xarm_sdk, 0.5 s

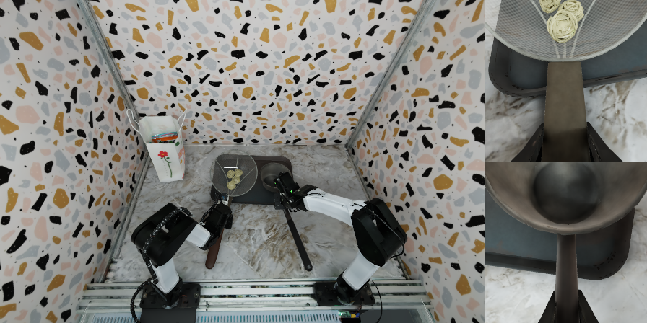R 345 -122 69, 46 5 -89, 8 -100 -2, 18. L 326 129 19, 77 -18 -61, -22 -98 1, 37. Camera -122 70 901, 64 -2 -77, -2 -100 2
right.set_servo_cartesian([345.1, -121.6, 69.3, -178.9, -27.5, 4.1])
right.set_gripper_position(169)
left.set_servo_cartesian([326.0, 128.9, 18.8, 179.0, -52.2, -11.8])
left.set_gripper_position(336)

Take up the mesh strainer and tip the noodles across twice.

right.set_servo_cartesian([343.7, -125.1, 68.1, -180.2, -26.9, 4.6])
right.set_gripper_position(0)
left.set_servo_cartesian([325.4, 135.4, 15.2, 181.6, -51.9, -12.4])
left.set_gripper_position(0)
